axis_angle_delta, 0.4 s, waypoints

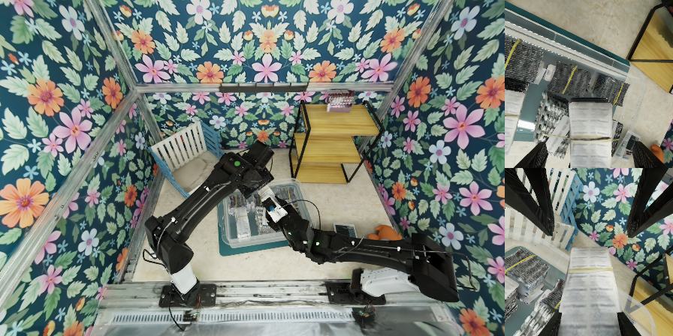R 263 -4 217, 90 37 -23, 43 -78 44, 42. L 311 46 264, 41 -23 -88, 43 -80 42, 72. Camera -120 73 885, 63 -1 -77, -1 -100 0

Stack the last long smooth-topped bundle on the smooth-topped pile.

right position: -0.2 0.1 1.1; rotation: 0.55 -0.83 -0.08 1.6; gripper: 2.8
left position: 0.1 0.0 0.5; rotation: -0.34 -0.92 0.21 1.6; gripper: 7.2
